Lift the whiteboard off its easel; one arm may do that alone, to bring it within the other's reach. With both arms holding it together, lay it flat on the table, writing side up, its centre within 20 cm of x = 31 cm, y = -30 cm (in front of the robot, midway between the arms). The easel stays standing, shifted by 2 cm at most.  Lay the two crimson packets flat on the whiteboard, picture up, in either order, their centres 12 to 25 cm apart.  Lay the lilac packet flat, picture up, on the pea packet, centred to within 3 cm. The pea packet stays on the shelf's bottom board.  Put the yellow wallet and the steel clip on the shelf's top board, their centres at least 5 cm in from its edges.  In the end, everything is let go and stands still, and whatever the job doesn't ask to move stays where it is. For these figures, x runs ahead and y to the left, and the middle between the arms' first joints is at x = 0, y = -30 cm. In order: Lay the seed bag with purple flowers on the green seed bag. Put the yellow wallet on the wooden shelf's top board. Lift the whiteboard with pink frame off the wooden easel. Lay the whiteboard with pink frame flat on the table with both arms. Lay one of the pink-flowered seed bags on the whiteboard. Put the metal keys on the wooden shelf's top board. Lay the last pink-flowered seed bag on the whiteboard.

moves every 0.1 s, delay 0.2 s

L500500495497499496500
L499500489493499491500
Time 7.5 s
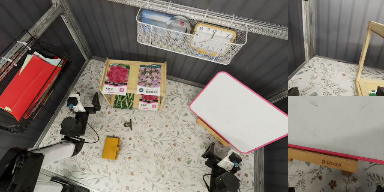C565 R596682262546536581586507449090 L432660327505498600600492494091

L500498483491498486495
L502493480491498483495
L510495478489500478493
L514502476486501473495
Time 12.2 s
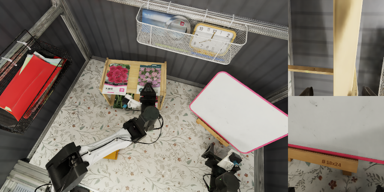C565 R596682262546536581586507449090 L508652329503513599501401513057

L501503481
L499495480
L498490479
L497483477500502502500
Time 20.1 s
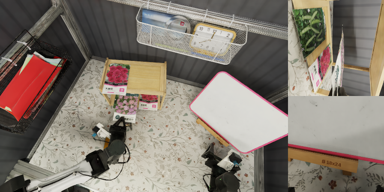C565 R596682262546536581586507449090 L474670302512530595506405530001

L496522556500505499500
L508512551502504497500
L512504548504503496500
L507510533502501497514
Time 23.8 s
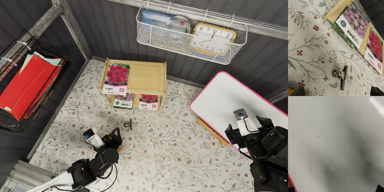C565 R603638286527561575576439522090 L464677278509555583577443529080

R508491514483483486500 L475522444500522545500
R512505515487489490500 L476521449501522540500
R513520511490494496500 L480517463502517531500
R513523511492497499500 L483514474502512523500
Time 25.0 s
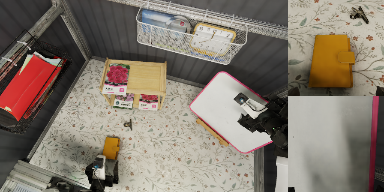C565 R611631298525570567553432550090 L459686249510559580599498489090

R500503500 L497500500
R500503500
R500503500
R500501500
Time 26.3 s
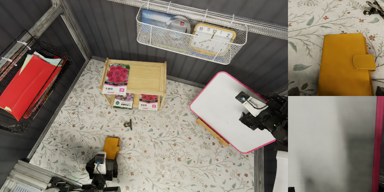C565 R616636302525571566554433551090 L456695255502558581600506493090

R502504505 L511517508497503498500
R502504504 L506516504496504500500
R501506503 L503515500494504502500
R500506501 L500515498493504504470
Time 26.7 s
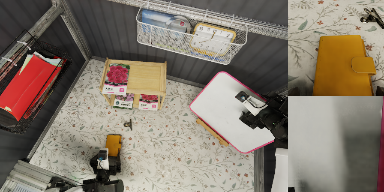C565 R616637303525571567554433551090 L460696260506554584600498494090

L499515497493504505470
L497515497493504506483
R499497499 L496515496492504506492
R499497499 L496515496492504506492
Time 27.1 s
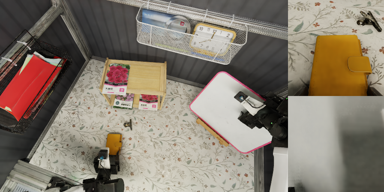C565 R617639303524571566554433552090 L461696260507553585600497493068

R499497499 L496515496492503505492
R499496498 L495504495492503505490
R498496497 L495494493492503505490
R498495497 L496487492492503505490
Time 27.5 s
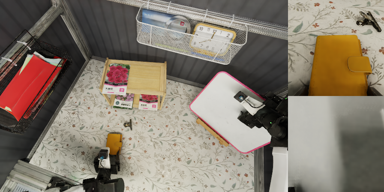C565 R617640304525571567554433551090 L461695260507553584600497493068

R498495497 L499484493493503504490
R499495497 L500491494494502503490
R499496497 L499499495495502503504
R499496498 L500503495495502502500
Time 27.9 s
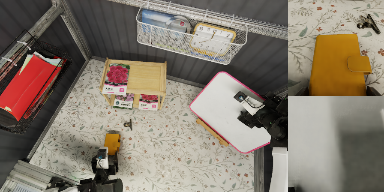C565 R617640304525570567554433551090 L459690260506556583600500492066

R499497499 L501503496496502501500
L502503496496501500500
L502503497496501500500
L503503497496501500500
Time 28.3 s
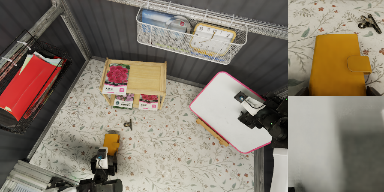C565 R616639303525570567554433551090 L459690259505556583600502492066

L503503497496501500500
L503503497497501499500
L503503498497501499500
L502502499
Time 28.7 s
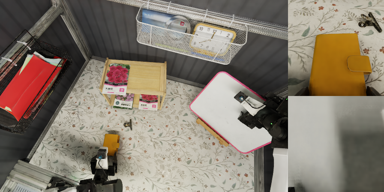C565 R616639303525570567554433551090 L459690259505557582600503492067

L502501499
L502501500
hold
hold
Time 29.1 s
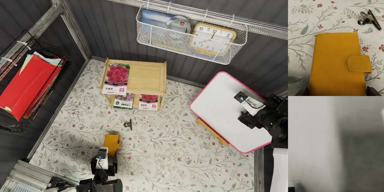C565 R616639303525570567554433551090 L459690258506559581600502491067

hold
L500506500
L501511500
L500514500
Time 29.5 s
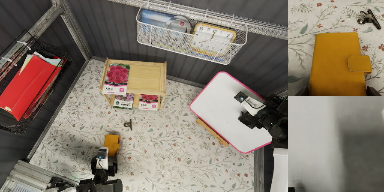C565 R616639303524571567554433551090 L459691258506559580600502491067

L497517500
L494514500501500502525
L494511500501500502524
L495505503503499502515
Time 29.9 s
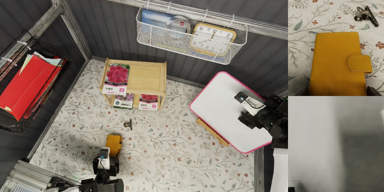C565 R616639303524570567554433551090 L461695258508561579599501490075

L497503506503499501500
L496505509503499502500
L495508511503499503500
L493510512503499503500
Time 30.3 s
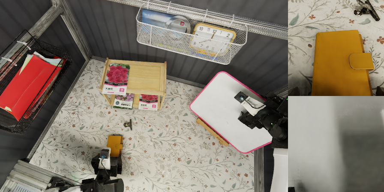C565 R616639303524570567554433551090 L462696258509561579599499489090

L491513511503499505500
L490513509502499506500
L489512508502499506500
L495501509505498501470
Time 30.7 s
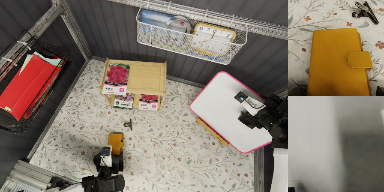C565 R616639303524570567554433551090 L461700260508562578599501489090

L493501507504498502470
L493501505504498501484
L493501505503498502484
L492501505503497502484
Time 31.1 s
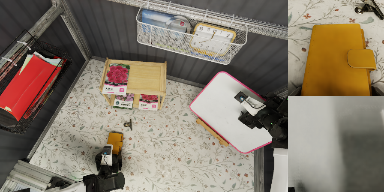C565 R616639303524570567554433551090 L462700261509561578599501488076

L492501506503497502490
L492490503503497501490
L492480501503498502490
L492473500503498502490
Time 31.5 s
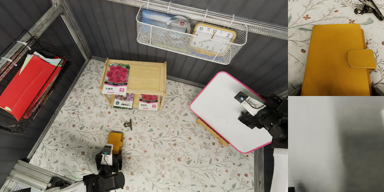C565 R616639303525570567554433551090 L462700262509561579599501488076

L496468501504497500490
L498475503504497499490
L498483503504497500490
L497489503504497500490
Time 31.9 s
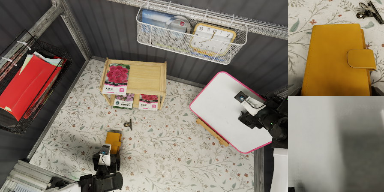C565 R616639303525570567554433551090 L460694261508562578599502488076

L500489503505497498490
L502488504505497497490
L503488505506497496490
L503488505506497496490
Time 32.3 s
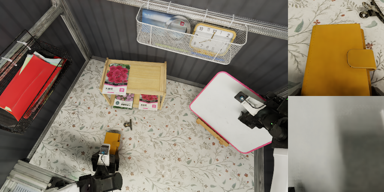C565 R616639303525570567554433551090 L459694260506563577599505488076

L502489505505497497490
L501492504504498498490
L500495503503499499490
L499498501
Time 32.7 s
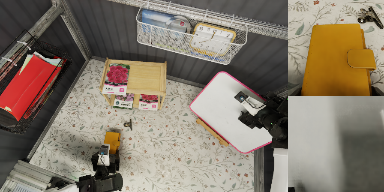C565 R616639303525570567554433551090 L460692261506560579600502490076

hold
hold
hold
hold
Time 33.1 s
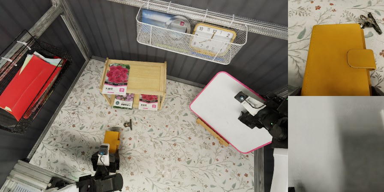C565 R616639303525570567554433551090 L460691262506559581600502491076

L500502499
L499502499
L499502499
L499502500
L498502500
L498502500
L498502499
hold
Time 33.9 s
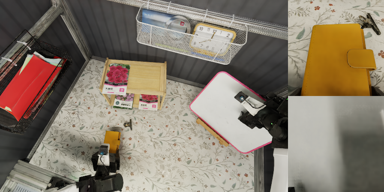C565 R616639303525570567554433551090 L460691262506559581600502491076

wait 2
R498500498 L506487505502504502490
R497499496 L513472511505508504490
R494497493498500501500 L525452518509512504490
R491496489497500502500 L534436525512515504490
